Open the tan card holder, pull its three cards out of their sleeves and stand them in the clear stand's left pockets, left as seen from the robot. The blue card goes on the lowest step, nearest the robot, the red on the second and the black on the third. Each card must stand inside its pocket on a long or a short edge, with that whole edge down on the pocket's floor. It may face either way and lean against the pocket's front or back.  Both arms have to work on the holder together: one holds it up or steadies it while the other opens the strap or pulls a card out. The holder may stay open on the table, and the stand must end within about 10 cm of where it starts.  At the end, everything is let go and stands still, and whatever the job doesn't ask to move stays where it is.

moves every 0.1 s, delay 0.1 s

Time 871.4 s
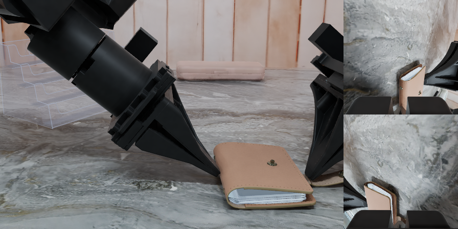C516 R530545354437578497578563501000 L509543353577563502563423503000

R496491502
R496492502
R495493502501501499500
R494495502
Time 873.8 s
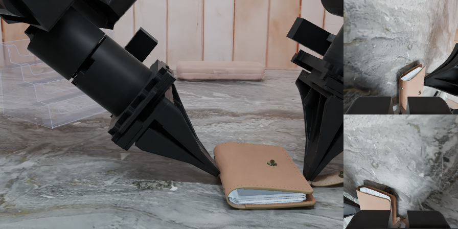C516 R529545354455589497589545501004 L509543353577563502563423503000

R495501501501500498500
R491499501501499504509
R491498501501498506500
R490497501501498512508
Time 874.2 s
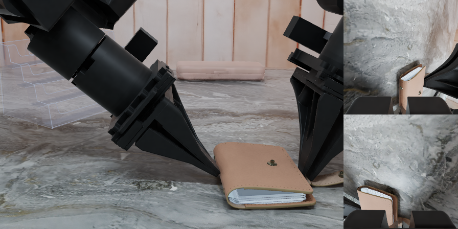C516 R529545354456590497590544501008 L509543353577563502563423503000

R489496501501498516505
R489495500500498520510
R488494500500498521509
R489494500500499518514
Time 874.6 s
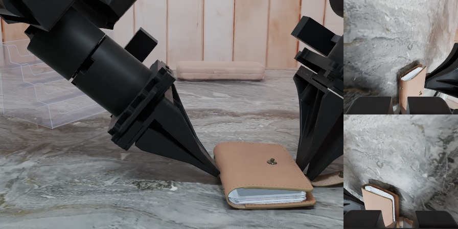C516 R529544354446584497584554501012 L509544353577563502563423503000

R489495500500499515512
R490495500500499511514
R493498500500500507507
R494499500500499505509
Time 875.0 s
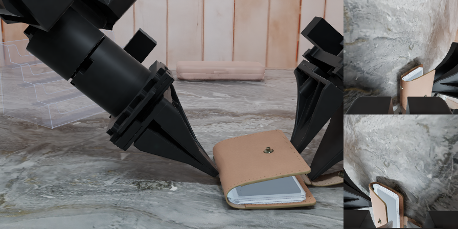C516 R528543354437577497577563500027 L509544353577564502564423504000

R495500500501499503505
R495501500501499503505
R496501500
R496501500
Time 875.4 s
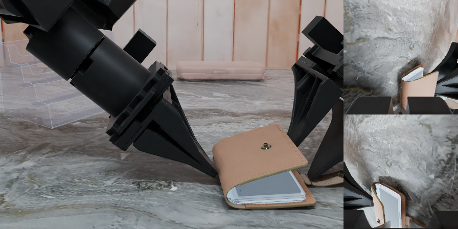C516 R527542354435576497576565500032 L508544353577564502564423504000

R496501500
R496501500
R496501500
R496501500
R496501500
R496501500
R496501500
R496501500
R496501500
R496501500
R498500501 L500499501
R499499501500499502500 L498499503
R499497502 L498499503
R499495502 L498500503
R495492502499500501500 L498499503
R492488502 L499499502
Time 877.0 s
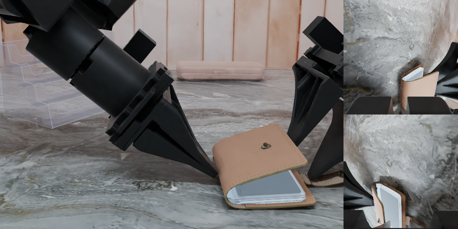C516 R527542354434575497575566499032 L508544353577564502564423504000

R488484502 L499499502
R484480503499501501500 L499499502
R479477504500502501496 L499499502
R474473504500503502500 L499499502
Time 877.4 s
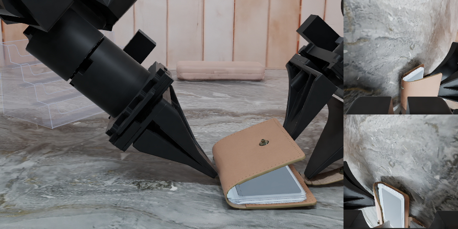C516 R525541354435576495576565499034 L508544353577564502564423504000

R471474505502503502500 L499499501
R471477506502503502505 L498498500
R469482506502503502500 L492497498501501498500
R469487507501503501500 L486495497500502498500
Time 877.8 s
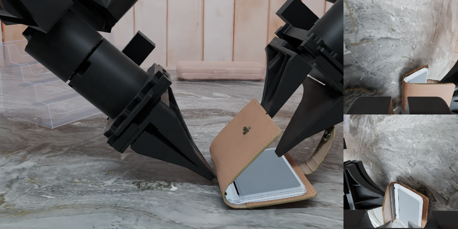C516 R518536354435576496576565499028 L508545353576565502564424504000

R469492506501504498495 L474492495500503498500
R472493507501505494495 L463488492500503498500
R474496508501505492491 L455485489499503499500
R475498509502505490500 L453484486498504499500
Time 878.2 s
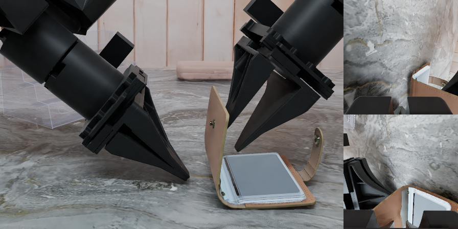C516 R510536353437577495577563500020 L500544354577564502564423504000

R481499509502505492500 L463487486498505500500
R483502507501505488494 L464485485498504499500
R484505506501505485495 L464482486498503498500
R481508504501504480492 L471478488498503495514
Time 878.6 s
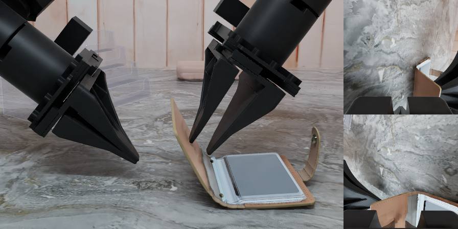C516 R503538354445583497583555501014 L489540354577563503563423503000

R482509501501503477500 L481476491499503491507
R489511501501503477500 L487475488499504487510
R497513501501504478500 L485474486498504485500
R505511500500504479500 L485477489499502487511
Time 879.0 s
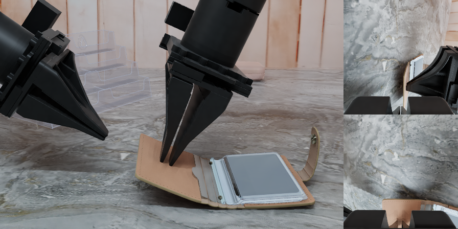C516 R496542354462592498592538504006 L482535354582558503558418503007

R507509499500504480500 L487480494500501489500
R508503497499502482500 L493486493501502492500
R510502495499501483500 L496490492500502495500
R517491495498501485500 L498492492500502496500
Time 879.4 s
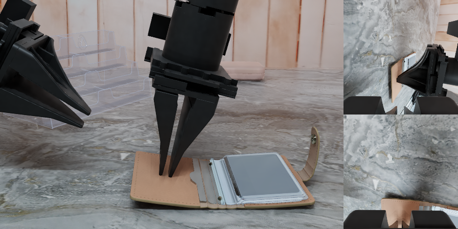C516 R496544354477597498597523504006 L479531354586551504551414504011

R524480496499501486500 L498493492500502497500
R527478498499501489500 L498493492500502497500
R523479501501500493500 L498494492
R530478503502499495500 L498495494
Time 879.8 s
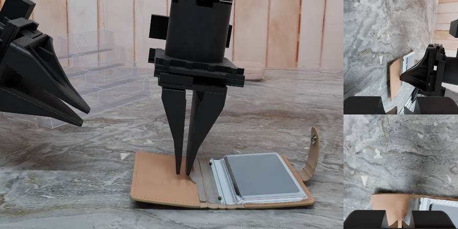C516 R501543352489599495599512504006 L479530353587549503549413504011

R539476505503498495500 L499497497
R533479503502498496500
R536483500502498495500
R536487499501498495500
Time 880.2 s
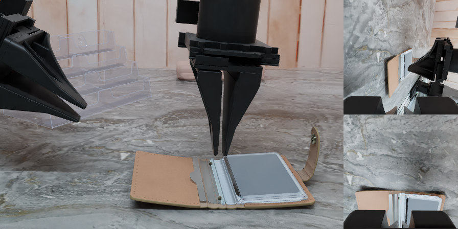C516 R510539355492600498600508504006 L479529352588548502548412503011

R535489498501498496500
R532490501502500497505
R526493501502500498505
R522494501
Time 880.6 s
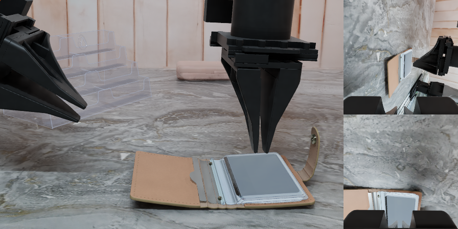C516 R519539355496600497600504504009 L479529352588548502548412503011

R516494502
R512495502
R508497502503500500500
R507498502504501501500
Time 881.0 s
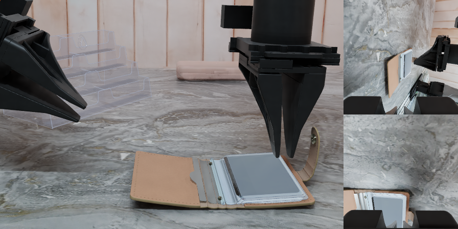C516 R524540355498600496600503504010 L479529352588548502548412503011

R505497503504501501500
R504497503503501501500
R503497502503501501500
R503496501
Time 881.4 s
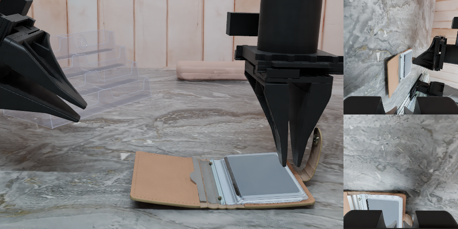C516 R525542354498600497600502504010 L479529352588548502548412503011

R503495500
R502492501
R502492502
R502491502
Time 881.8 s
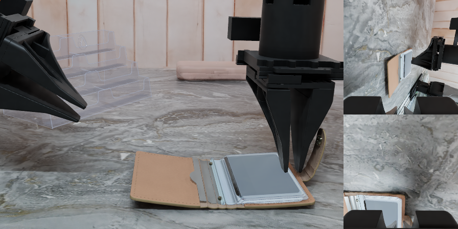C516 R526543354498600496600502504010 L479529352588548502548412503011

R502491502
R502492502
R502495500
R501498499
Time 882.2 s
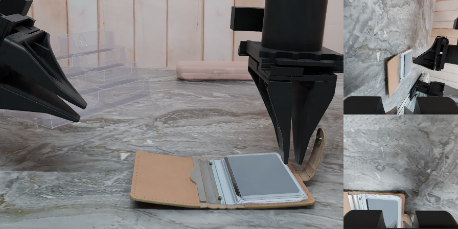C516 R526541355496600499600504503010 L479529352588548502548412503011

hold
hold
hold
hold
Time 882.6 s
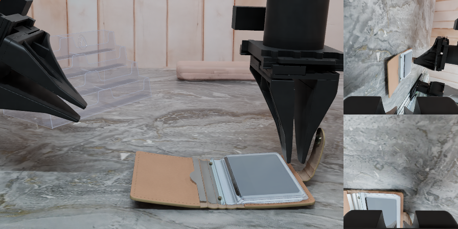C516 R527541354497600499600503503010 L479529352588548502548412503011

hold
hold
hold
hold
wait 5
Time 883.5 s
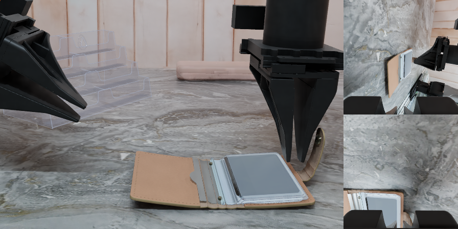C516 R526541354497600499600503503010 L479529352588548502548412503011

hold
R499502501
R498504501
R498505502
R498507502
R499510502
R499512501
R500511499
R502511497
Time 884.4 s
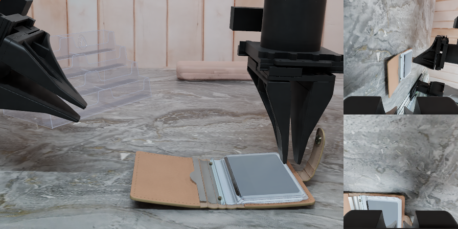C516 R526542356496600500600504503010 L479529352588548502548412503011

R503510495
R503509494497500498500
R503508494497500498500
R503508495497500498500
